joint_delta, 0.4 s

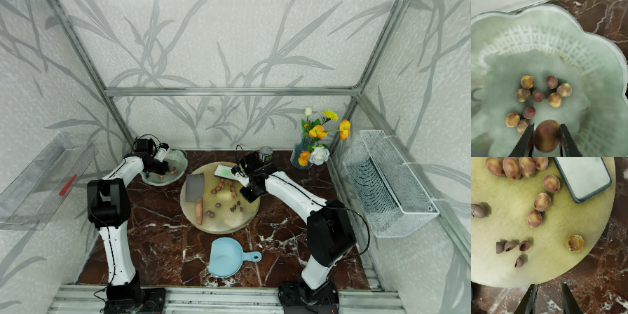R joints 28 97 78 -50 1 -15, 344 -122 144, 32 16 -93, 67 -74 10, 28. L joints 3 128 103 -34 9 21, 549 292 82, 50 -16 -85, -36 -93 -4, 25. Camera -112 -62 888, 67 -1 -75, -3 -100 -2

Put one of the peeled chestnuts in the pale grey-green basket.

R552635664294497472499 L499586610390495501496
